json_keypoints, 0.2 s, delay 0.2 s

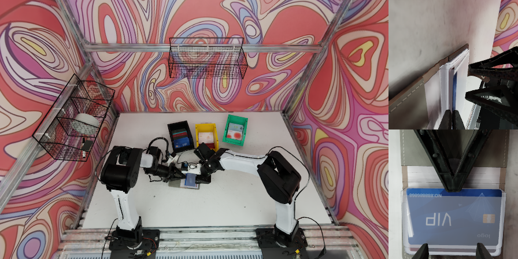R 263 41 23, 4 41 -91, 100 -9 0, 46. L 271 112 21, -9 -90 -43, -3 -43 90, 0. Camera -130 61 878, 64 -1 -77, -1 -100 0
{"right": {"points": [258.0, -8.3, 132.6, 229.6, 44.2, 23.3, 295.7, 38.0, 23.3]}, "left": {"points": [281.0, 219.7, 72.4, 270.5, 107.7, 29.6, 271.0, 116.3, 11.6]}}

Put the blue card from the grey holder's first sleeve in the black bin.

{"right": {"points": [257.5, -9.0, 131.2, 227.8, 42.4, 21.6, 295.0, 36.0, 21.2]}, "left": {"points": [280.2, 219.0, 74.0, 269.5, 107.0, 31.1, 270.1, 115.6, 13.1]}}
